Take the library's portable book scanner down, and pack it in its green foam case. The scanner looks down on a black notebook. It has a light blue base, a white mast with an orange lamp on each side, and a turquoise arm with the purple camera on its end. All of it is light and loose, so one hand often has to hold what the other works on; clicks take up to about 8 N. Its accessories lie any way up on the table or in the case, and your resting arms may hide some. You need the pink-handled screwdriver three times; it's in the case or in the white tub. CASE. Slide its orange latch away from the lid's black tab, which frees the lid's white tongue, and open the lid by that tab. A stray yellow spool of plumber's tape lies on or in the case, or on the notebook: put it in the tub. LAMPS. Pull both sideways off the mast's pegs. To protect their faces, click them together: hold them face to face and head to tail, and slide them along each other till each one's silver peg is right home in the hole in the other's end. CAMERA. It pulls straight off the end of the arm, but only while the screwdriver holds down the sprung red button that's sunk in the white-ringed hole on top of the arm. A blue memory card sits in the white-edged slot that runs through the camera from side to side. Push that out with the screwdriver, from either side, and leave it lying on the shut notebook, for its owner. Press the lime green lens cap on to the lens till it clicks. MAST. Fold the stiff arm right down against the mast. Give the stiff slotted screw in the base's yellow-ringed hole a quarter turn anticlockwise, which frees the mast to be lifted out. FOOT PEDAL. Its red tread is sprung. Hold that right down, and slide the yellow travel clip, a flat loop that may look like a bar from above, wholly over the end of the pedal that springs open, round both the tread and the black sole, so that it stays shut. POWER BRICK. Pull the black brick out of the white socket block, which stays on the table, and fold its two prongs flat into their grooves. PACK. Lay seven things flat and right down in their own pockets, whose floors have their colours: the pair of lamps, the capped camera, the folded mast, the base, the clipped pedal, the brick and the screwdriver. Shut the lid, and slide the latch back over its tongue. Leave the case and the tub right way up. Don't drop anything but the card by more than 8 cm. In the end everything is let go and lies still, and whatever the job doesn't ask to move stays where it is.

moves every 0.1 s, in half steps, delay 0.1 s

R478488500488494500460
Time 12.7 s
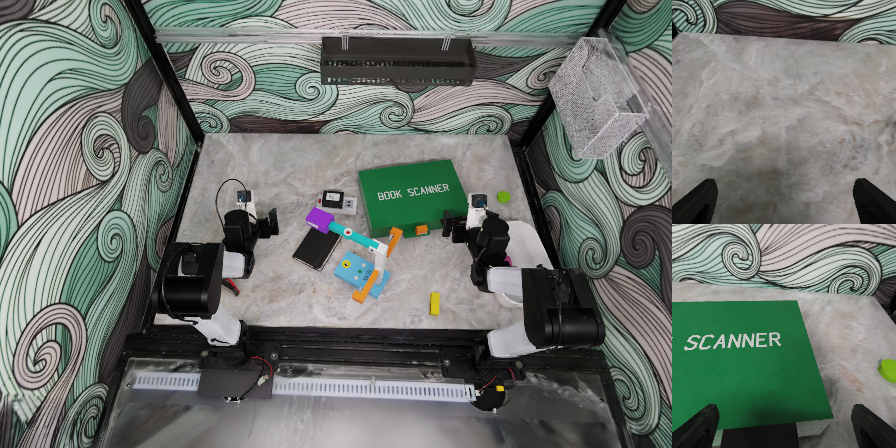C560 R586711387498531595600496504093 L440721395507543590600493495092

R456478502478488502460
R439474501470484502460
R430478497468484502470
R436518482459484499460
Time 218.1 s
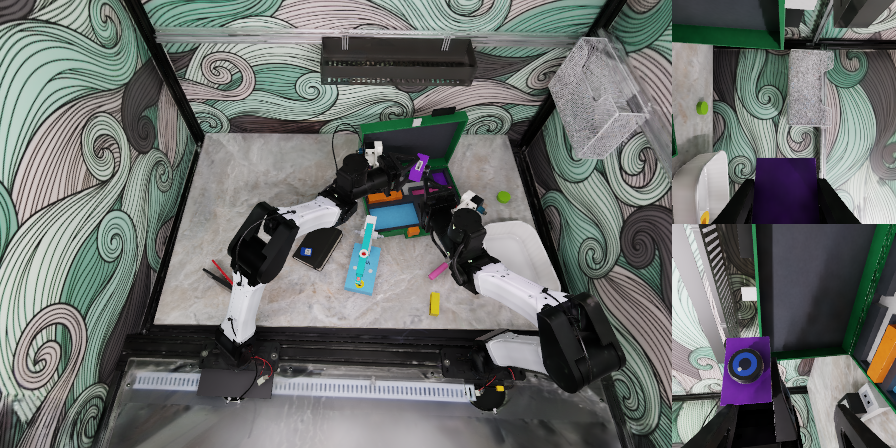C560 R554683386475511596505599489068 L549676400592498540498400500040

R494440513522500508500
R494442513521500506500
R496446511520500507500
R499458506515500505500
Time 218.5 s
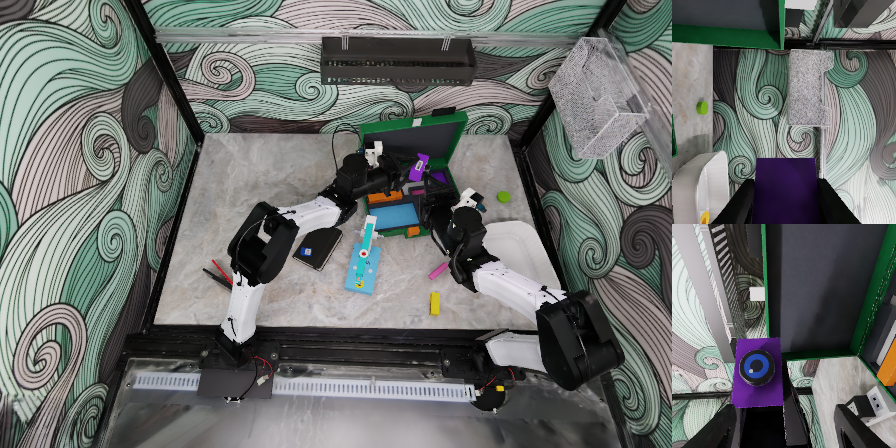C560 R553680387475507597503600493068 L549676400592498540498400500040

R500474502511500502500
R500488500
hold
hold
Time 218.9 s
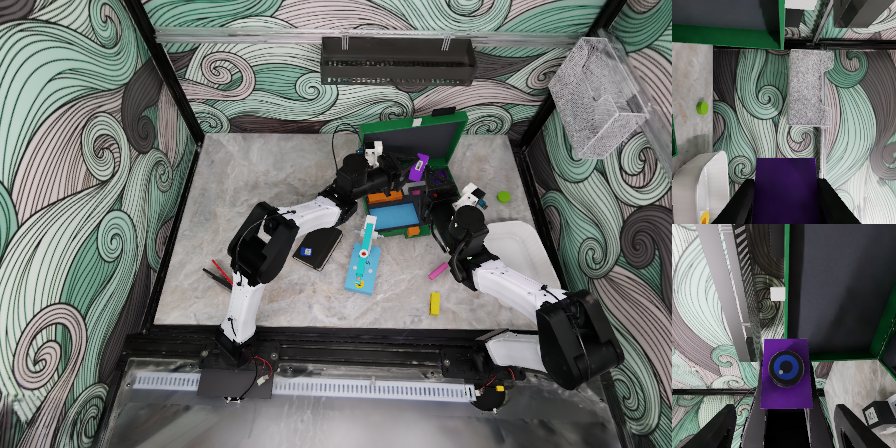C560 R553676387475501597501600499068 L549676400592498540498400500040

R500504500
R500504500
R500504500
R500504500
R500504500
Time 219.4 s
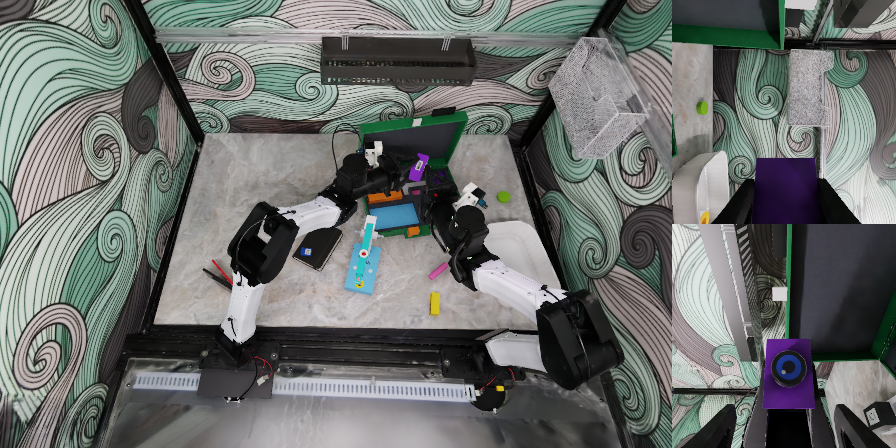C560 R553675387475500597501600500068 L549676400592498540498400500040

R500504500
R500504500
R500504500
R498506511
R496506521
R497504525
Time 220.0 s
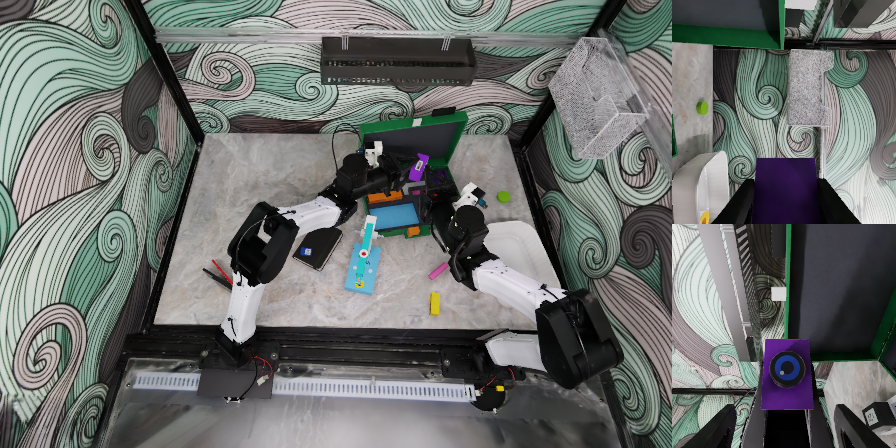C560 R553676388475501597502600499068 L549676400592498540498400500040

R497496517
R498490513
R496488513
R495488517
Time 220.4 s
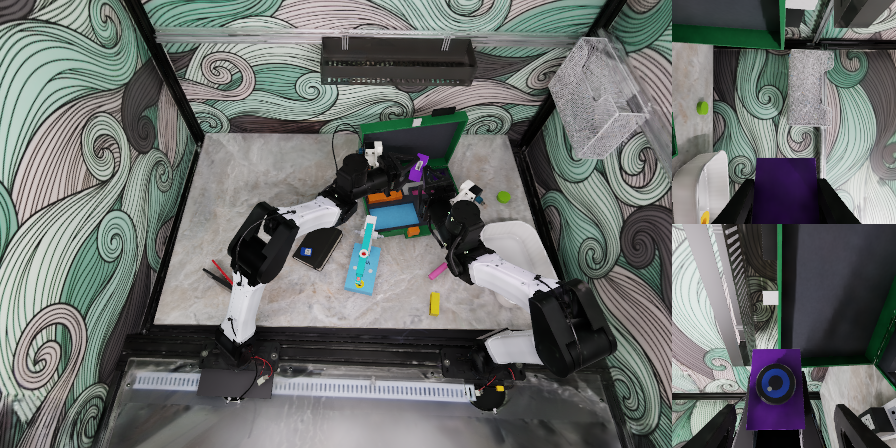C560 R553678391476503597502600497068 L549676400592498540498400500040

R495490517
R495490515
R496488509
R496488503
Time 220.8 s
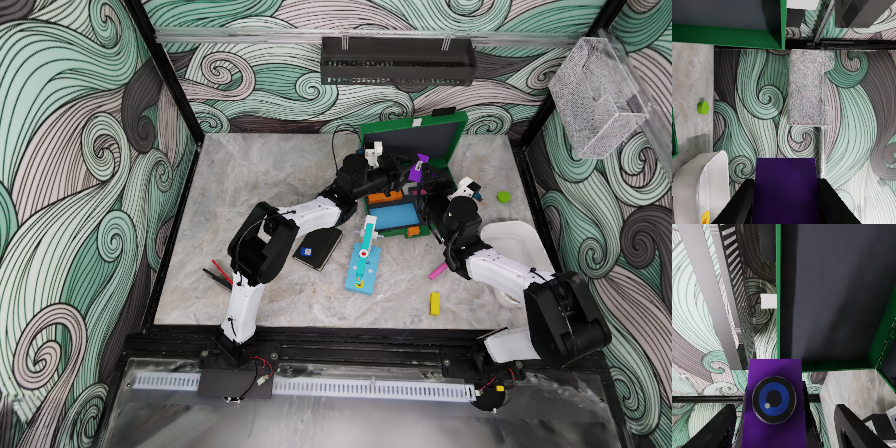C560 R552678394476504597502600497068 L549677400592498540498400500040

R496486501505498503500
R496486501
R496488501
R496488499
R498492498
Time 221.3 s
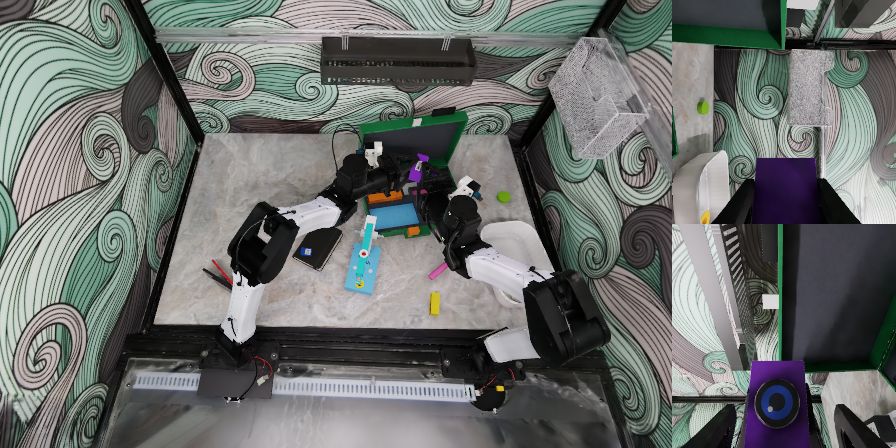C560 R552677394476503597502600498068 L549677400592498540498400500040

R498494498
R498496498
hold
hold
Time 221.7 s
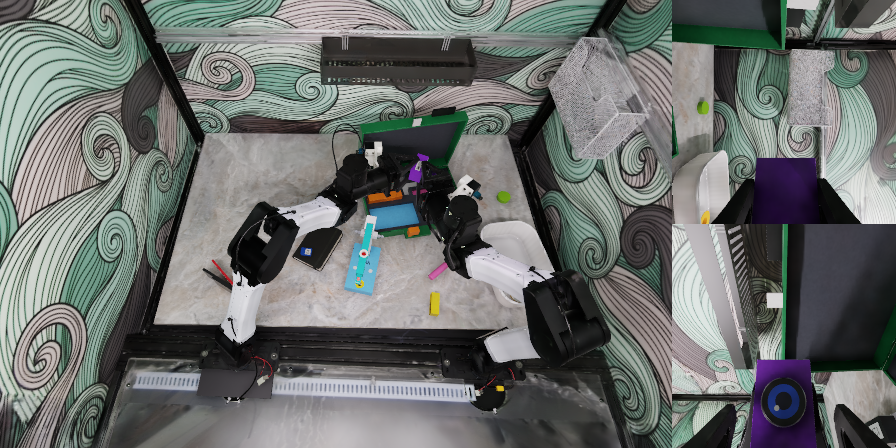C560 R552677394476501597502600499068 L549677400592498540498400500040

hold
R500500500500500502460
R500500500500500502460
R500500500498500502478
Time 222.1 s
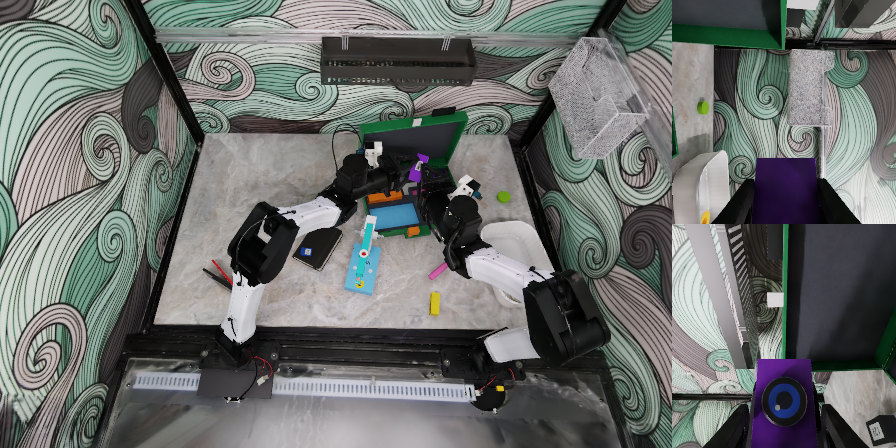C560 R552676394476501597502600499045 L549677400592498540498400500040

R500500500498500500489
R500500500498500500489
R500500500498500500489
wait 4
L500500500500500500523
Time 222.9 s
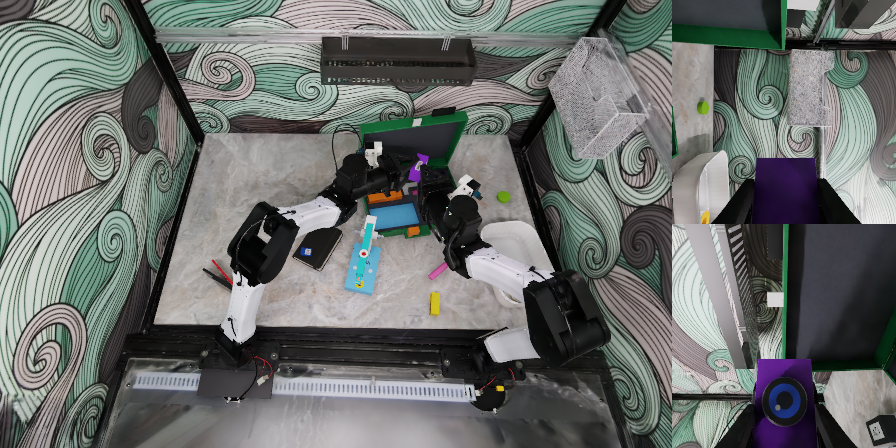C560 R552676394476502597502600499040 L549677400592498540498400500040

L500500500500500502523
L500500500500500502516
R502494498
R502490498
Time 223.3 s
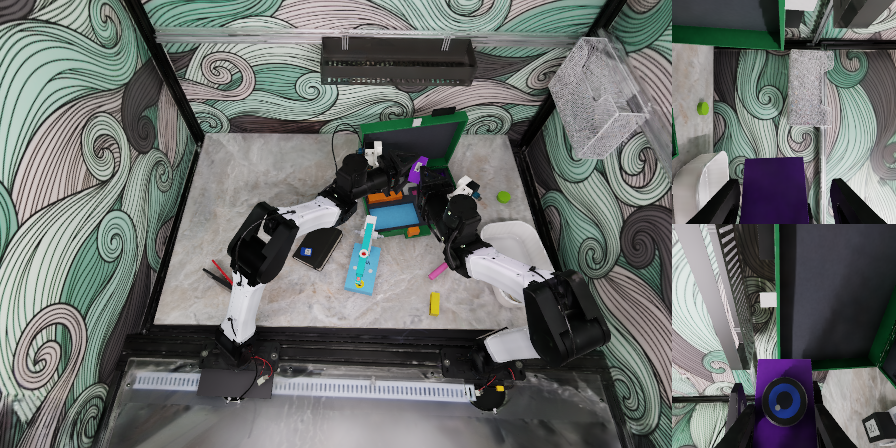C560 R552678394476504597501600496040 L549676400592498540498400499061

R502490500
R502490500 L481504497
R502490500 L462504493
R512494512505496485490 L452506484
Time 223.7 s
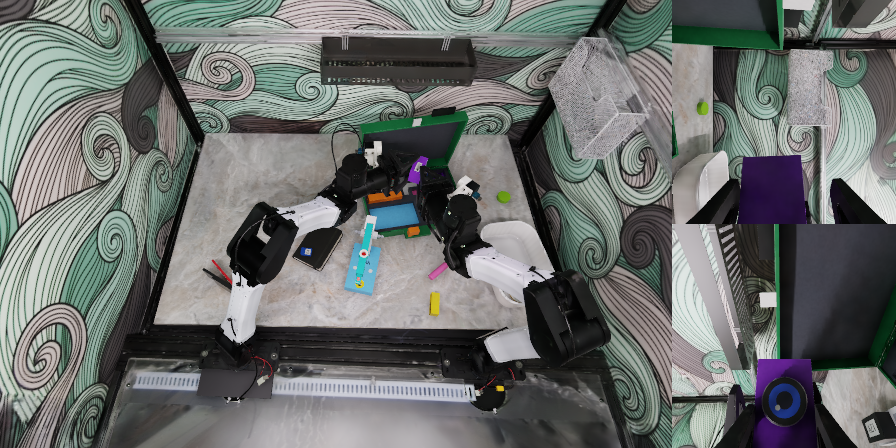C560 R552678394475504597501600496040 L548676400592499540499400500061

R525500526504492469490 L446502486
R534508538502488457490 L464498491
R529520545498484447490 L482498493
R519546545491480443490 L495498497
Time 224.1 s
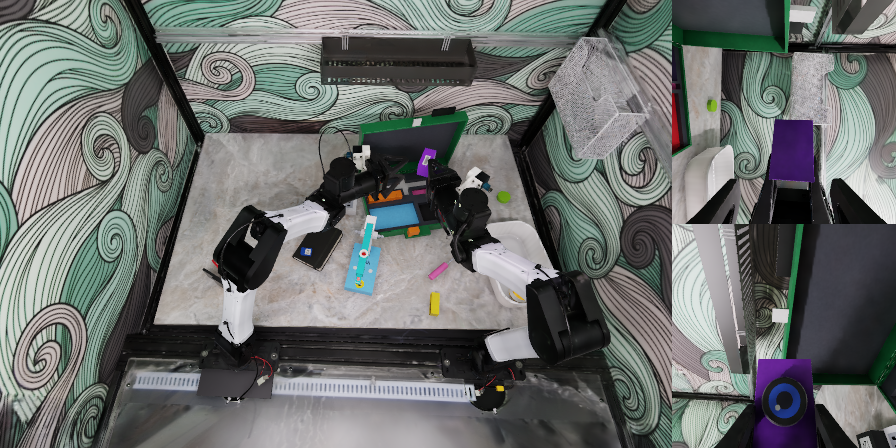C560 R558674398475502597512599501040 L541677398591500542500400501061

R514568544487478439490
R516576542487478439490 L498504498
R518576541487478439490 L498504498
R522576541487478441490
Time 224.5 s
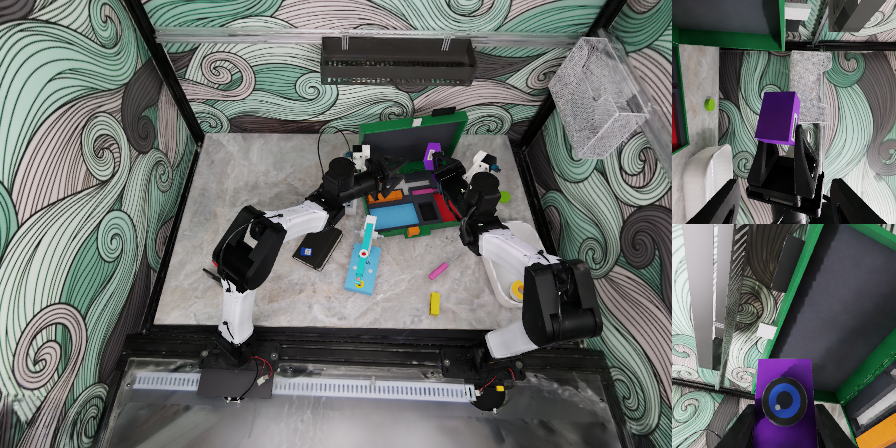C560 R563678406470510595538593502040 L541676397591499541499400500061

R522574541489478441490 L498504502
R524580540489480441490 L498502502
R524586540489480441490 L500504502
R526590540487480441490 L500506502
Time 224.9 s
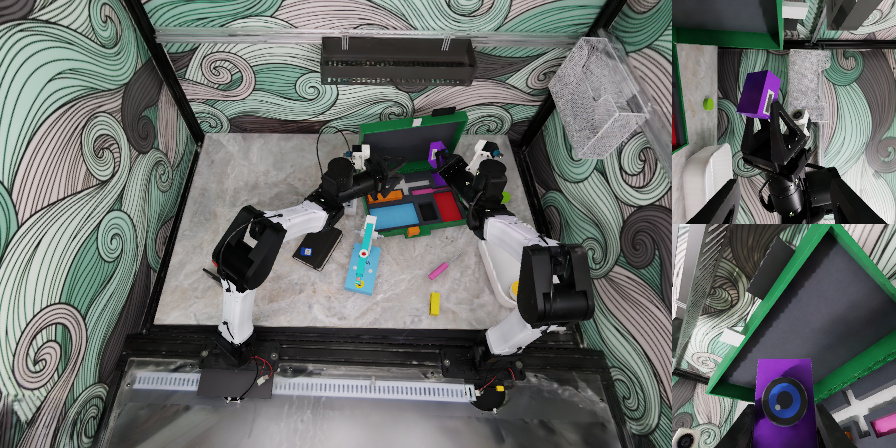C560 R569684413467520592561579504040 L541676397592498540498400500061

R528592540487480441490 L500504502
R530594539487480443490 L500506502
R529598537487480443490 L500506502
R531606537487480443490 L500506502
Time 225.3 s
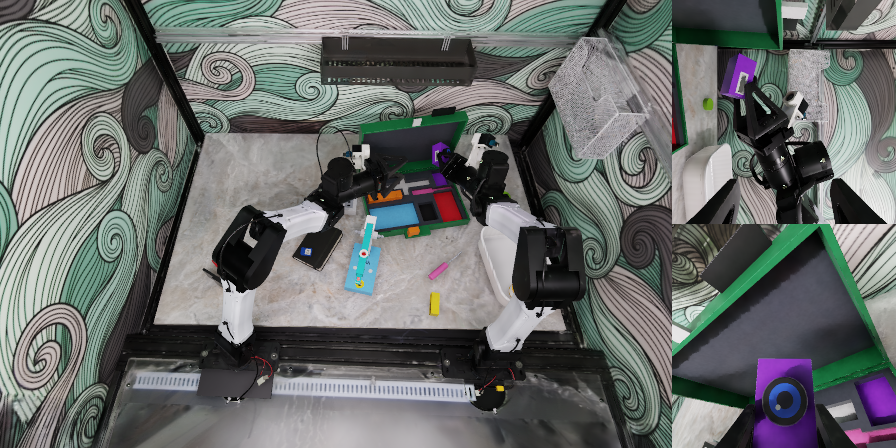C560 R574693420468531590580560508040 L541676397592498540498400499061

R531608537487482443490 L500506502
R528608531488482447490 L500504502
R525600526487484454490 L500504502
R524590520488488459490 L500504502
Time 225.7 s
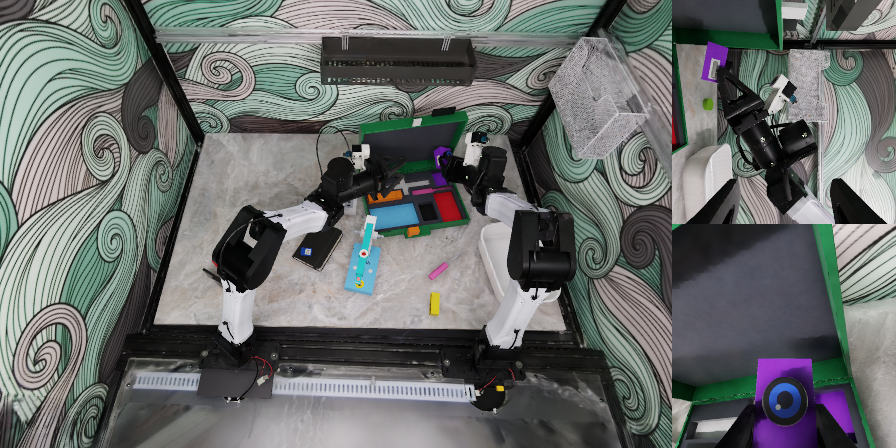C560 R579704427470540586592538514040 L541676397592498540498400499061

R519572513491492471490 L502504500
R513568506490494479490 L502504500
R509566502490498488490 L502504500
R506566501490500492490 L502504500
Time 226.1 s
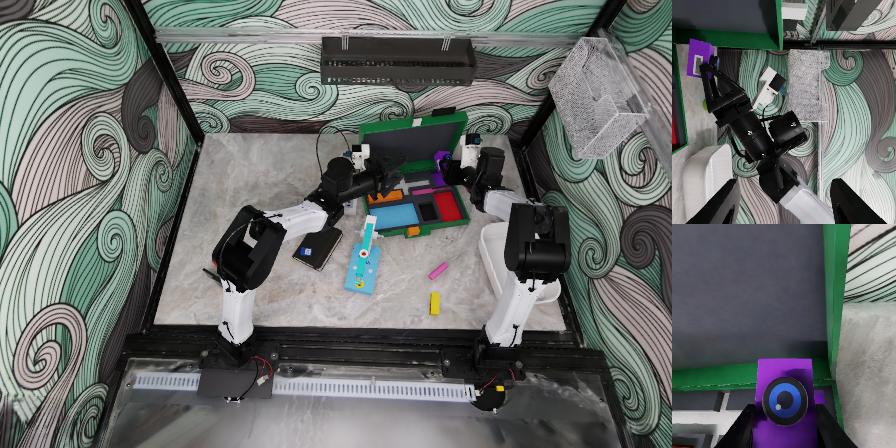C560 R582710429472545585595525519040 L541676397592498540498400499061

R506564501491500494490 L500504500
R506558501493500495490 L502504500
R506554501493500495490 L502504500
R506554501493502497490 L502504500
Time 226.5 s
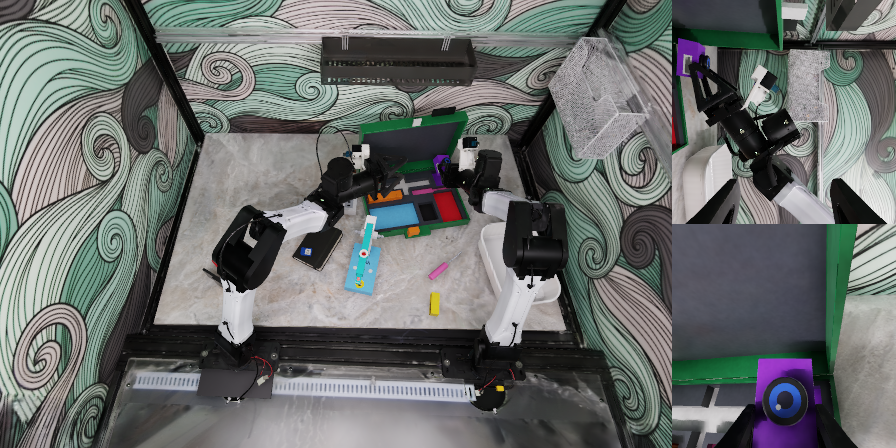C560 R582714430472547584595523519040 L541676397592498540498400500061

R506556501493502497490 L500504500
R506552499493502497490
R506548497491502498490 L500504500
R505544495491502498490
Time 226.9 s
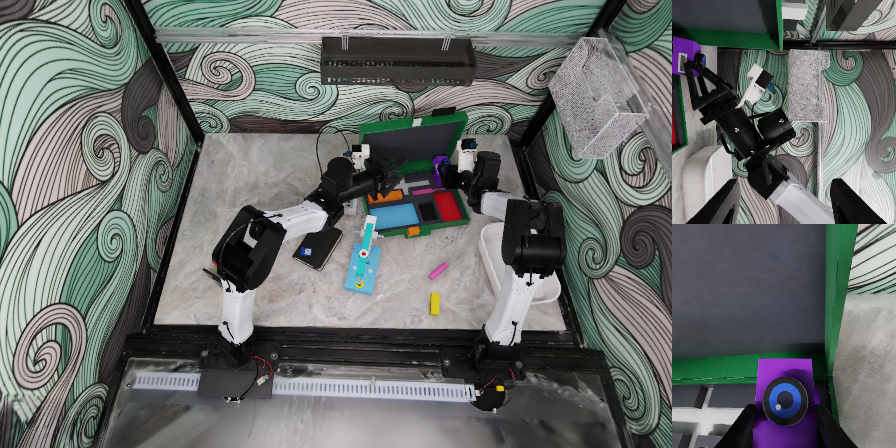C560 R582716430472546584596522520040 L541676397592498540498400500061

R505544495491502498490
R505544495491502498490
R505544495492502500490
R503540493492502500490
R503528493494500499490
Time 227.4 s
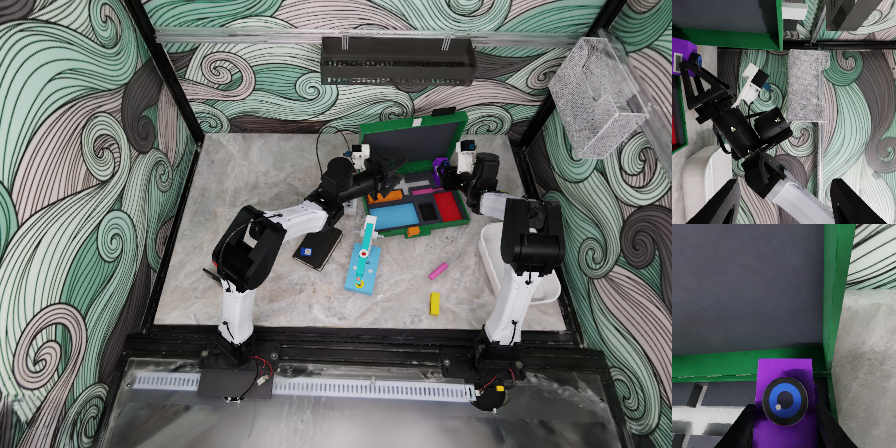C560 R582719430473548584596521519040 L541676397592498540498400500061

R501514494
R501506496
R499504496
R497504496
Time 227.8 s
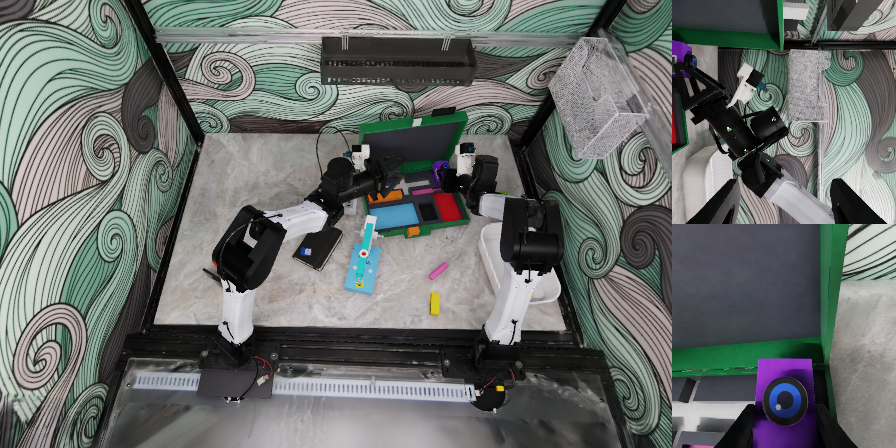C560 R583721430473549583596521518040 L541676397592498540498400500061

R498502498
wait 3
R494502499
R489504498498498500490
R489510498
R494514499
R498520498
